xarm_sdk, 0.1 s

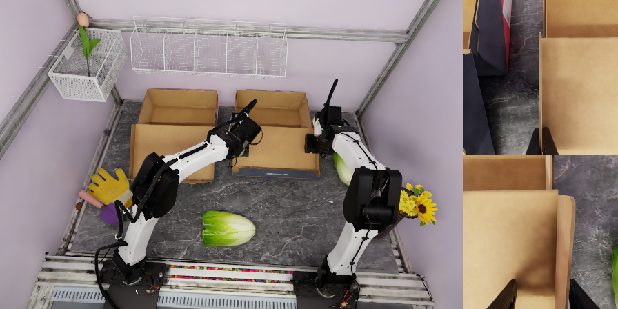R 468 -294 105, 44 4 -89, 2 -100 -4, 50. L 446 10 117, 62 4 -79, 3 -100 -3, 2. Camera -118 4 908, 55 1 -83, 5 -100 2
right.set_servo_cartesian([467.6, -293.7, 104.6, -177.6, -26.4, -0.1])
right.set_gripper_position(462)
left.set_servo_cartesian([446.1, 10.4, 116.9, -177.9, -38.1, 0.5])
left.set_gripper_position(20)

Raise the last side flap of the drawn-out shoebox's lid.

right.set_servo_cartesian([467.2, -301.9, 120.4, -179.3, -28.2, 0.2])
right.set_gripper_position(458)
left.set_servo_cartesian([445.1, 7.7, 117.2, -177.5, -37.8, -0.2])
left.set_gripper_position(5)
